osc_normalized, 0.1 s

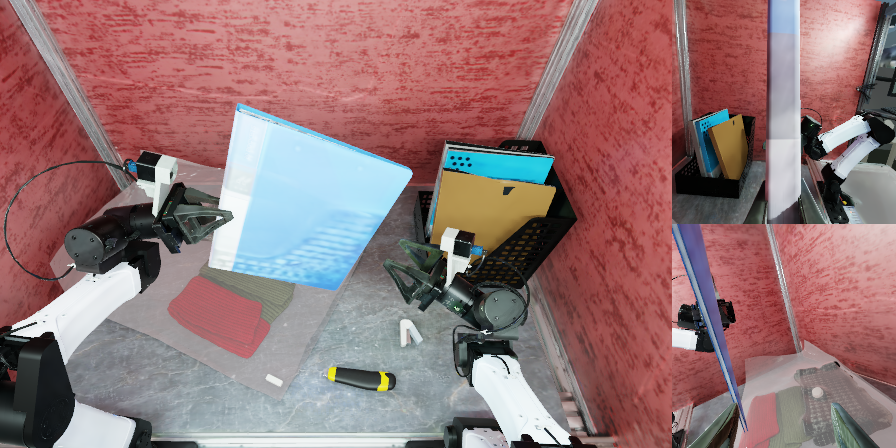R 270 -176 306, 55 81 21, 83 -51 -23, 59. L 273 103 419, -1 -98 20, -99 4 11, 20. Camera -127 -60 872, 64 -1 -77, 0 -100 1

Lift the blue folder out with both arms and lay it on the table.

[0.003, 0.024, 0.038, 0.016, -0.005, 0.051, -0.24, 0.003, 0.000, -0.001, 0.000, 0.000, 0.000, 0.83]
